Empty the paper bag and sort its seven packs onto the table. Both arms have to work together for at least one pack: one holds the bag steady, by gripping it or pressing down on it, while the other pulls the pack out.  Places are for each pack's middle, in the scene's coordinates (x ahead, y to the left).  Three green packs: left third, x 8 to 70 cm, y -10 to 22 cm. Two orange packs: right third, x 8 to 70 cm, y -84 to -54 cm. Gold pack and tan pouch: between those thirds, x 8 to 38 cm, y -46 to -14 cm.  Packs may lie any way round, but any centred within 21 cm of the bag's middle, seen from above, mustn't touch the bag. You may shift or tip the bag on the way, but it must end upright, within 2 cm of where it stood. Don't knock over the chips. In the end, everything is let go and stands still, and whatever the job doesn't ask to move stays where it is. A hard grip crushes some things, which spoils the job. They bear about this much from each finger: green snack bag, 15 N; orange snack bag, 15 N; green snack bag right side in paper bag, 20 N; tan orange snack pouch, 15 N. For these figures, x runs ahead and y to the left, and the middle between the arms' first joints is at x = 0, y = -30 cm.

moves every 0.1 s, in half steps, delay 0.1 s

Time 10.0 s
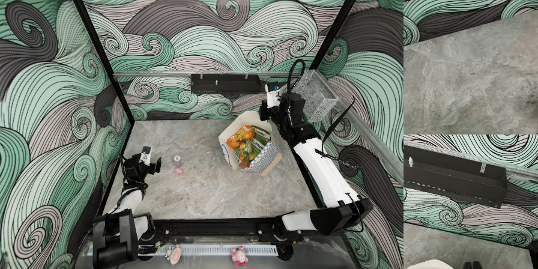C549 R567610396488524596597481517003 L433683372511534593596520482095

R444438548543486464497 L550454466528550532500
R439440549546486461497 L551462465525550531500
R435438547549484462497 L556468464524550530500
R429438545551482461497 L560474466522550531500
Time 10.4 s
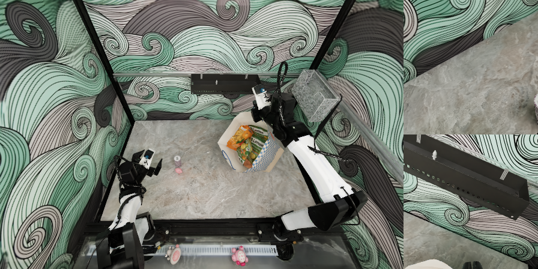C549 R558612398480525595590466528003 L437676368525523594587538468095

R427444546552484459497 L561476465522548531500
R429450545551484458497 L564478468522548531500
R430456543550486456497 L563476471524548530500
R433462541549486455497 L566478474524548530500
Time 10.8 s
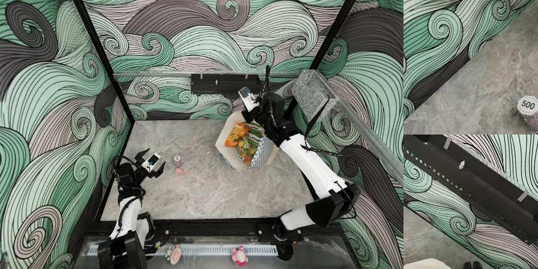C549 R547613399471523593579452537004 L444671364541517590572555457095

R433470541547486453497 L568474478524546530500
R432480540546486451497 L573470481527548530489
R432490542545486450497 L574464486528546529489
R432502542544486448497 L575460490530546530487
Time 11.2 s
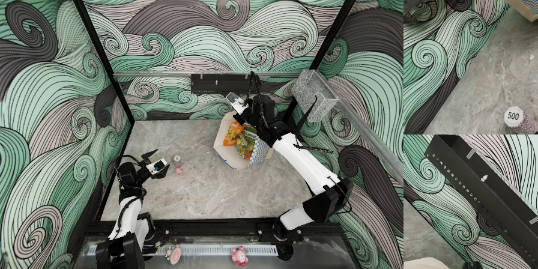C549 R536616399464523590566438542004 L453669361556515581554568450088

R430512543543486447497 L575462495530544530493
R429526542540484443497 L578468498528544529489
R429538542539484442497 L577474501528542529492
R433548541538486443497 L578476502528542529489
